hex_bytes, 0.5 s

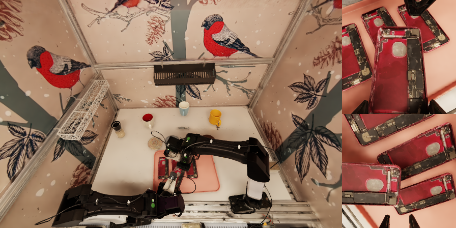R 38 755 299, -7 100 1, 37 2 93, 21. L -27 791 201, 27 73 62, 91 1 -41, 66. Camera 863, -3 74 67, 100 4 0

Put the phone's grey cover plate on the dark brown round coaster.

7F97FB7FA80280E811C637FE8077FF80A8097FCB9D
